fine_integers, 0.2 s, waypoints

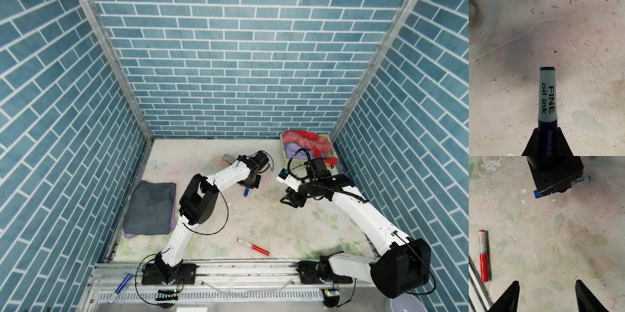R 256 -159 178, 24 51 -83, 83 -55 -9, 56. L 377 -21 70, 26 -7 -96, -29 -96 -1, 17. Camera -125 69 895, 64 -2 -77, -1 -100 2
25644,-15870,17762,-23972,-12488,-6680,5590,37662,-2077,6977,30493,-4553,4271,1720

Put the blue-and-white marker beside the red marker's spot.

19851,-13854,14296,-23094,-14617,-5389,5658,41860,-3453,5900,30745,-2718,4962,0
